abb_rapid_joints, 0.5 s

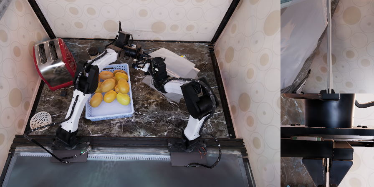R joints 28 102 51 34 6 -65, 454 -83 158, 89 35 -30, 40 -27 87, 6. L joints -27 147 124 -15 59 -79, 490 -98 136, -1 -95 -32, 39 -30 87, 4. Camera -180 -44 940, 46 -1 -89, 1 -100 2
T_ROB_R: MoveAbsJ [27.7,101.9,50.6,34.4,6.4,-64.9], vmax, fine, tool0;
T_ROB_R: g_MoveTo 5.8;
T_ROB_L: MoveAbsJ [-27.3,147.2,123.7,-14.7,58.7,-79.5], vmax, fine, tool0;
T_ROB_L: g_MoveTo 3.5;

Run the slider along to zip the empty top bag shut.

T_ROB_R: MoveAbsJ [21.8,88.9,35.4,36.9,1.3,-66.8], vmax, fine, tool0;
T_ROB_R: g_MoveTo 0.0;
T_ROB_L: MoveAbsJ [-27.9,146.6,122.4,-13.3,58.6,-80.2], vmax, fine, tool0;
T_ROB_L: g_MoveTo 0.0;
